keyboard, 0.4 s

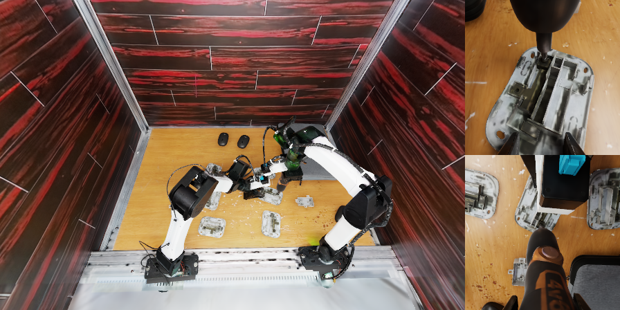R 231 679 402, 0 100 2, -10 -2 99, 43. L 154 845 405, 81 58 -3, -3 -1 -100, 32. Camera 862, 1 80 60, 100 -1 0

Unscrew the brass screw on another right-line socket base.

R> q8 x43 L> w1 x1
